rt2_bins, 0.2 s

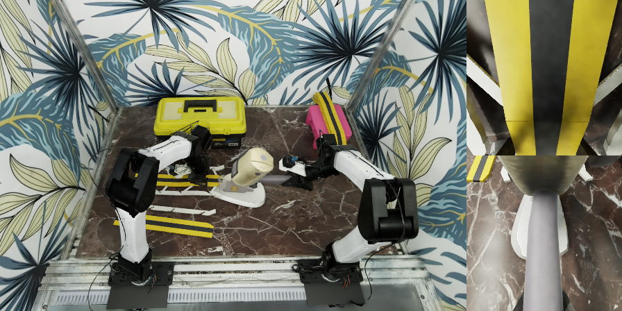R 278 -175 108, 5 75 -66, 100 -8 -1, 25. L 331 114 29, -2 -21 -98, 100 -7 -1, 49. Camera -140 24 891, 56 -2 -83, -2 -100 1

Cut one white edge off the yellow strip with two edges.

0 128 128 128 128 128 128 255 129 129 128 128 128 128 60
